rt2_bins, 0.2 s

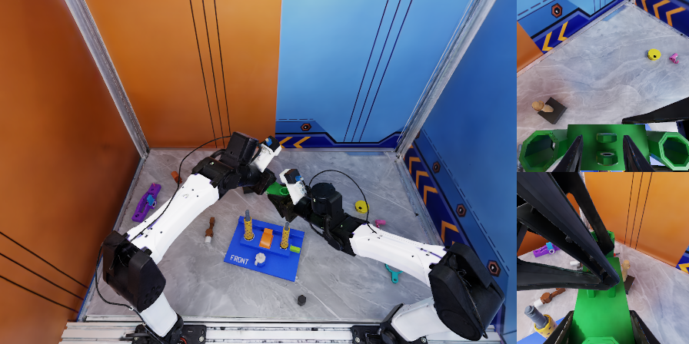R 347 0 224, 69 68 -26, 70 -71 0, 46. L 374 29 268, 52 -52 -68, -71 -71 0, 39. Camera -135 49 872, 66 1 -75, 1 -100 -1

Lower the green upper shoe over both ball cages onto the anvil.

0 128 128 128 128 128 128 255 128 128 127 128 129 128 147
